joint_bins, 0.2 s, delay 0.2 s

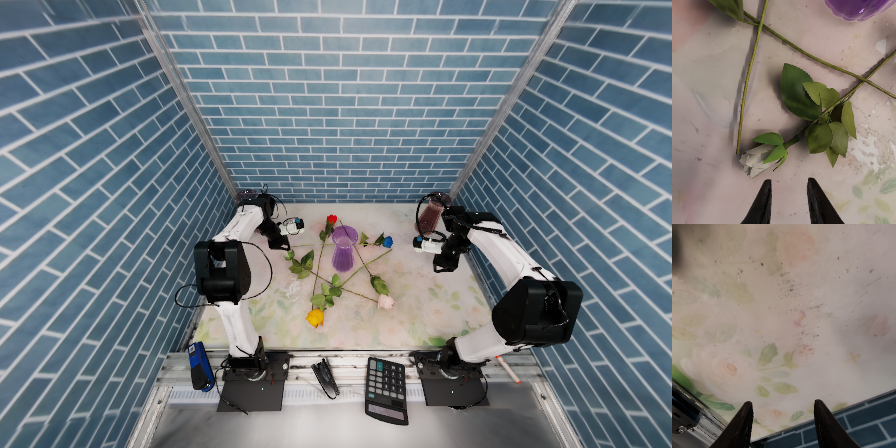R joints -3 94 80 -77 0 -64, 289 -322 151, 0 0 -100, 87 -50 0, 43. L joints 1 116 98 -70 19 69, 399 254 116, 4 -33 -94, -94 -33 8, 26. Camera -57 61 803, 64 -1 -77, -1 -100 1

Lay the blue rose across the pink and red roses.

128 128 128 128 128 128 121 136 122 122 128 124 129 71
